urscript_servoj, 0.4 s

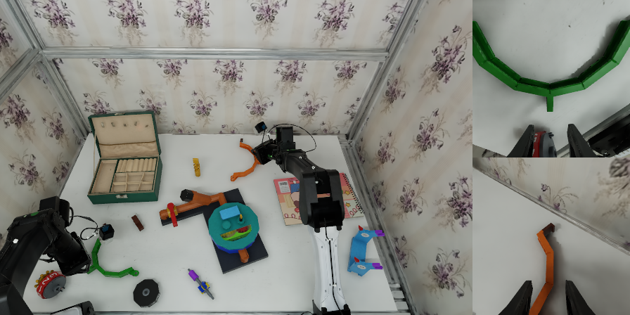R joints 6 142 108 -5 -24 -18, 626 -162 51, 66 49 -57, 59 -81 0, 34. L joints 19 71 44 -63 0 69, 167 362 65, 0 0 -100, -76 -65 0, 33. Camera -113 -62 867, 65 -1 -76, 0 -100 2
servoj([0.1002, 2.4821, 1.8768, -0.0918, -0.4160, -0.3196]) # right
rq_move(158) # right
servoj([0.3254, 1.2363, 0.7699, -1.1073, -0.0033, 1.1961]) # left
rq_move(159) # left

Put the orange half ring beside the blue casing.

servoj([0.1203, 2.5957, 2.0290, -0.1312, -0.3949, -0.3060]) # right
rq_move(159) # right
servoj([0.3254, 1.2363, 0.7709, -1.1037, -0.0032, 1.1961]) # left
rq_move(161) # left
